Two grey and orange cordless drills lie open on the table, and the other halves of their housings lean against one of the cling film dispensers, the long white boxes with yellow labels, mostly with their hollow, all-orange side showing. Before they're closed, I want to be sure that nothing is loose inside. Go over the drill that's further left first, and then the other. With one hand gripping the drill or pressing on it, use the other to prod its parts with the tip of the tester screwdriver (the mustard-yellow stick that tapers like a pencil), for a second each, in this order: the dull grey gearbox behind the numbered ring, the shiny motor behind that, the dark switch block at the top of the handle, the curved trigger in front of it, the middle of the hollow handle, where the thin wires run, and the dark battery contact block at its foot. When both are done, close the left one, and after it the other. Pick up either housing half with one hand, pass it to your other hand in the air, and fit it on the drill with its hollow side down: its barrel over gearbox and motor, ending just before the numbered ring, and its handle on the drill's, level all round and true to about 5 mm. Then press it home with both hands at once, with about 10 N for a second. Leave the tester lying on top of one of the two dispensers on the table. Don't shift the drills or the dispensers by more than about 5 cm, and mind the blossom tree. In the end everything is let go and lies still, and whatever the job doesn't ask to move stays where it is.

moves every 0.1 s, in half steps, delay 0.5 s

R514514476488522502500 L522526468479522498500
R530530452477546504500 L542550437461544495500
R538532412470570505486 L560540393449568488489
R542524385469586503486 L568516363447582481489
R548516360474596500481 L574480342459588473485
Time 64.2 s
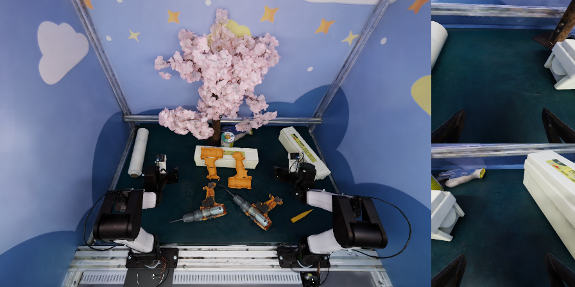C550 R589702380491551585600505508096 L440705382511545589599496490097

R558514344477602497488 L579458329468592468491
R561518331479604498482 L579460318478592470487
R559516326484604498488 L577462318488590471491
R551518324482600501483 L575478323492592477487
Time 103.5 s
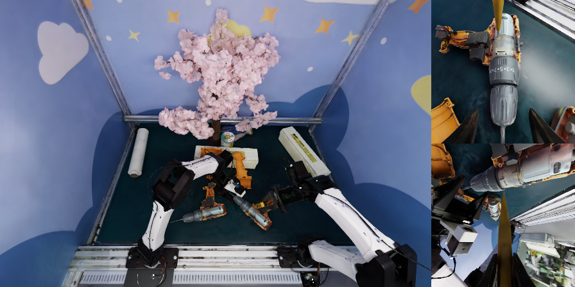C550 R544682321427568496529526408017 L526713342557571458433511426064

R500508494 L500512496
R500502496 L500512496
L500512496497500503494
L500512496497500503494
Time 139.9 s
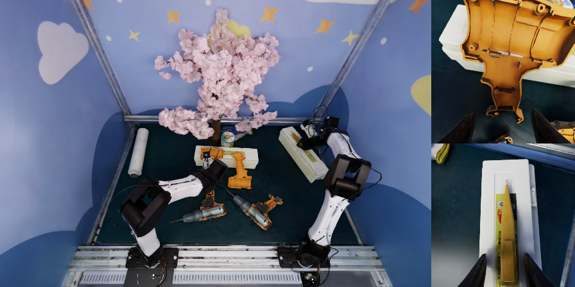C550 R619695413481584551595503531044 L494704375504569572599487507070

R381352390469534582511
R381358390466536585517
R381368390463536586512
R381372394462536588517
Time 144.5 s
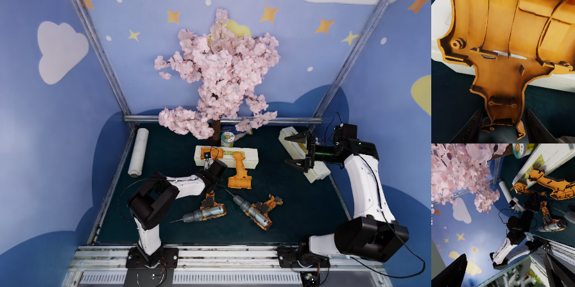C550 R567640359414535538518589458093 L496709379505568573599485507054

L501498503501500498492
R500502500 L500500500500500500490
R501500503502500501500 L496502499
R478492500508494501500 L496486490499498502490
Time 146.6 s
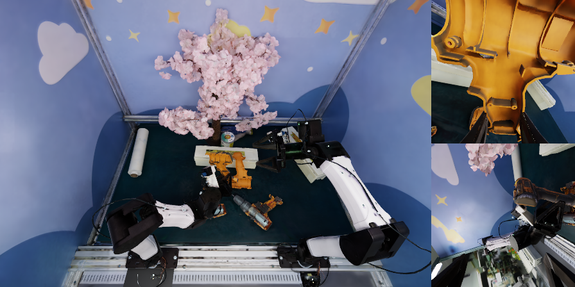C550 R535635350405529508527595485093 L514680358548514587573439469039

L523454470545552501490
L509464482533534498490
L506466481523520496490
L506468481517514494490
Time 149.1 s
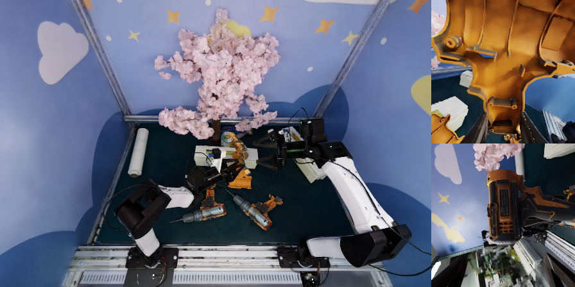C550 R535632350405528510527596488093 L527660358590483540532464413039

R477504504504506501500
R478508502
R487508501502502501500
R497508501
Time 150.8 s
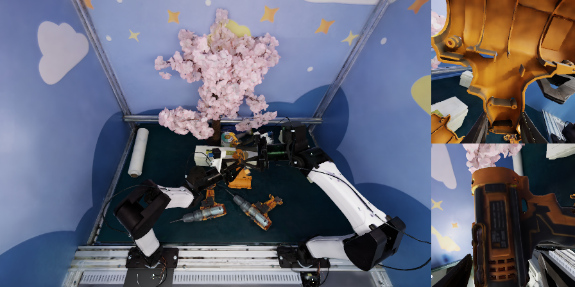C550 R521637351406530514529595487078 L527660358590483540532464413039

R501498498500500500486
R501498498500500500486
hold
hold
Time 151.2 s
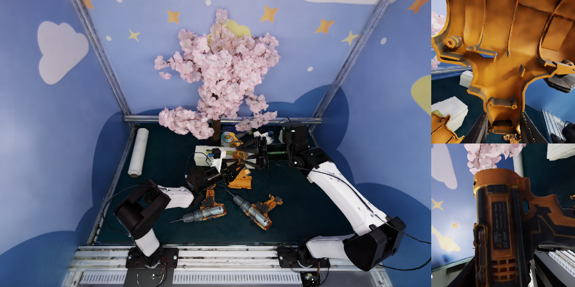C550 R521637352406530514528595487059 L527660358590483540532464412039

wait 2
L498500499500500500532
L498500499500500500532
R501500498 L500500500500500500521
R499500497 L501502498
R504500495499498502490 L488502491501502498500
R508502490497496501490 L476502484
R526496489 L450520475496502500500
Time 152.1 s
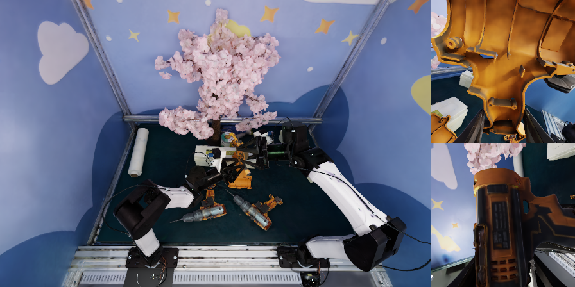C550 R521637351406530514528595487059 L527660358590483540532464412059

R541488489 L429536474490500504500
R535486493502496501490 L442554488468494511500
R516480493506496502490 L468566500447490515500
R501478492509492504490 L481578499424482523493
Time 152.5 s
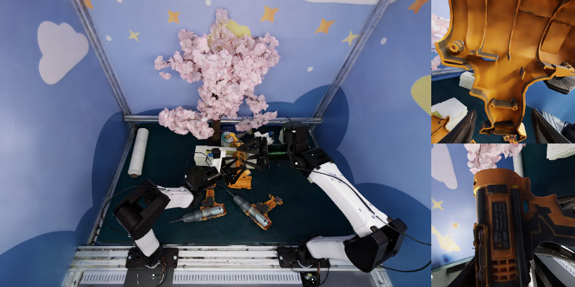C550 R522637351406530515528595487059 L527659358590482540532464412070

R497478492509492506490 L474600494404476530493
R497478492509492506490 L461610478396470534486
R494478493509492506490 L447616470394466537490
R494478493509492504490 L433614458396464540485
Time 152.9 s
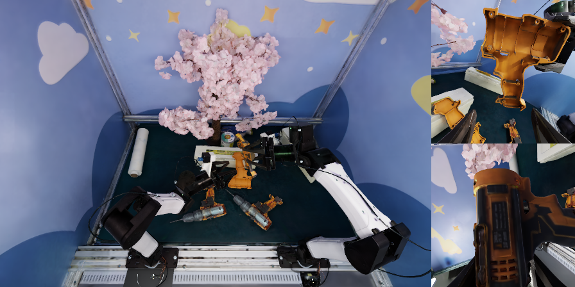C550 R528638351407532516529594482059 L517662355589485543534459415070

R496480494509494504490 L423610450397464541490
R498482495510494502490 L414604440399464541486
R498490495510494502490 L410598434399464541490
R496510490521484496490 L415584433401466538485
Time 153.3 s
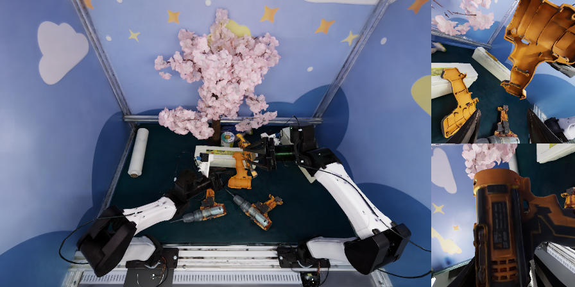C550 R528637351407532516529594483059 L513667351586510551544436438057

R495530485530476489490 L418570437400466533490
R492556477544464481490 L423562445403466532486
R487576473553454476490 L428560448401466531490
R483594472555446475490 L434564443400468535487
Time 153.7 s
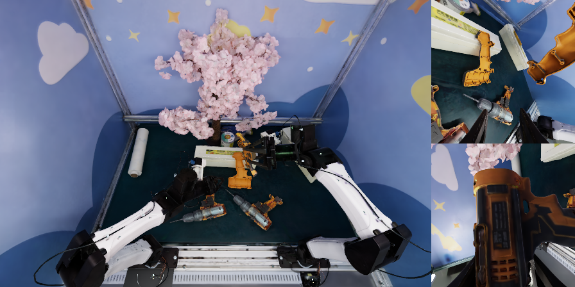C550 R528636351406530515528595486059 L503674345574543551560424476038

R482602469558442474490 L436564440400468535492
R483602467560440474490 L435556435400468535495
R483600467560438474490 L435548431402468536500
R483606472561440471490 L438538430401468538500
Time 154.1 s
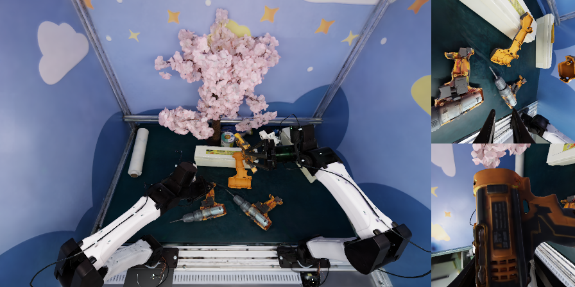C550 R528636348406531511532595503059 L495678340562567541569429512022

R485616479560444468490 L441530427401470538500
R486626481561446466490 L447522433404470535500
R487636484562446464490 L450516437407472534500
R493650486561448462490 L460512449424476528500
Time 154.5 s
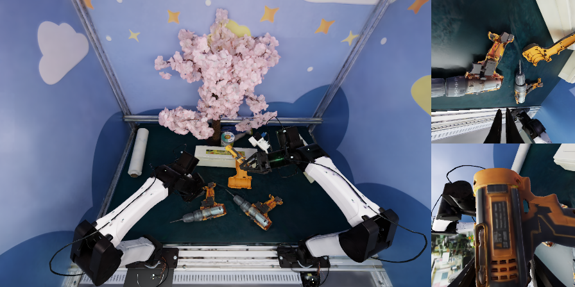C550 R524650344409542495536583544059 L486684337544589514572456553005

R494658489561448462490 L470508462442482522500
R500658489560448464490 L478502463457488515500
R502656490559446466490 L484498464468492511500
R508648486552450467490 L484496464473496509500
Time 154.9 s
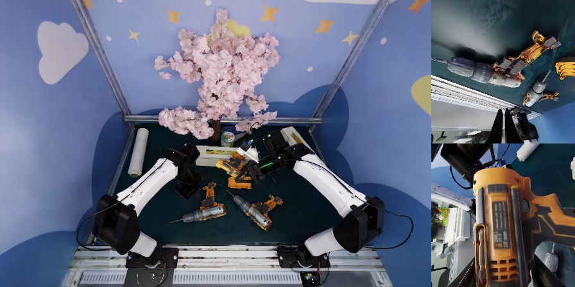C550 R520662340417555486525558577059 L480688334531594484566491574004

R511640483548452467490 L486496464475496509500
R516616476529464471490 L487498467475496509500
R518596471514474476490 L487498467475496507500
R519570480504488480490 L489498470477496508500
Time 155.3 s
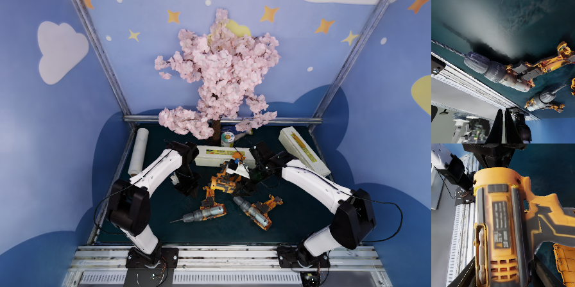C550 R517678337428568485510532594059 L478690334527591469561509579004

R518554481498494484490 L489498474483498506500
R517544485495500485490 L491496479487498506500
R517542485493500486490 L494496487492500503500
R518542481491502486490 L496498494
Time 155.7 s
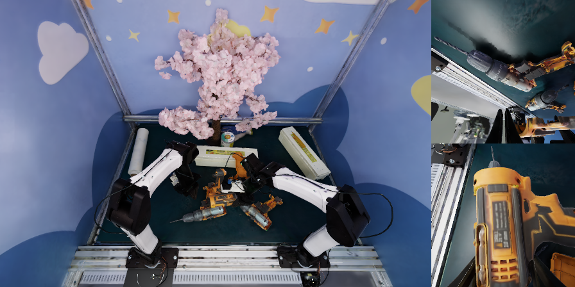C550 R517696333441580487485505599059 L478690333526591467560512579004

R519542480489502485490
R518536481488502487490
R513522488491502490490
R509510493496502494490
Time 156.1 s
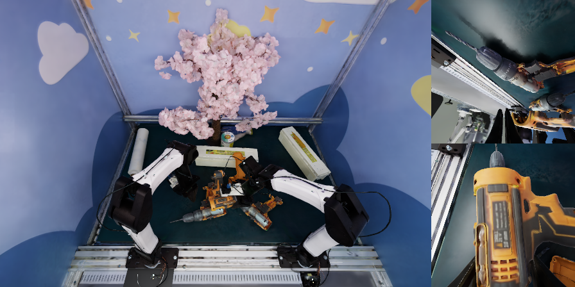C550 R517698333443581488481501598059 L477690330524589461559519579004

R504502495
R503500497
hold
hold
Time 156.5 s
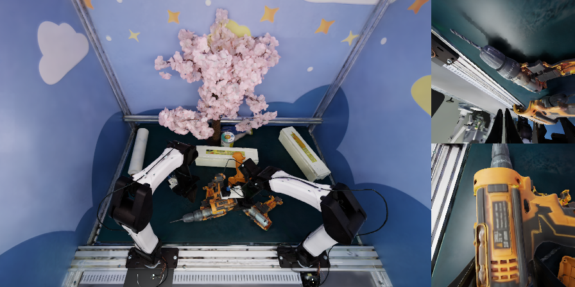C550 R518702332446583487481503598059 L476690329524588459558521579004

hold
hold
R474496507502502505490
R448494511504502506490
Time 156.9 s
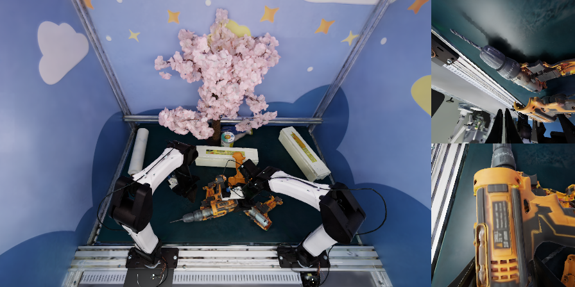C550 R519704331448584485481505598059 L476690329524588459558521579004

R428508512507500509490
R415518518511498511490
R434524521509500510490
R452522522510500508490
R472518521506502507490
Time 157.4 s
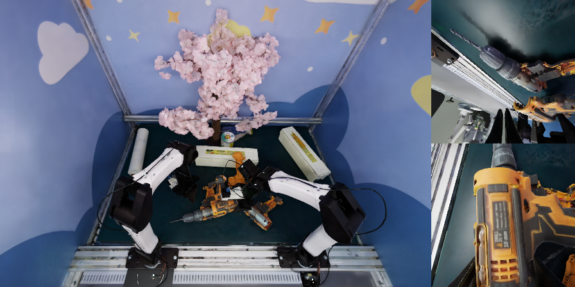C550 R518704330448584485482506598059 L476690329524588459558521579004

R483520517505500504490
R487516510
R491512507
R491506505
